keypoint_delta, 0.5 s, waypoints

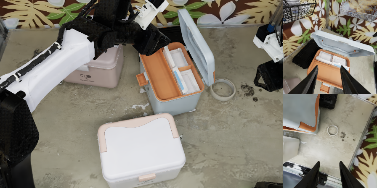R 318 534 387, -12 93 36, 92 -4 39, 49. L 54 519 521, 75 52 41, 54 -12 -83, 55. Camera 789, 0 84 54, 100 0 0

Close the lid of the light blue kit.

R504513511496500490486505492 L534481513517471465542459489
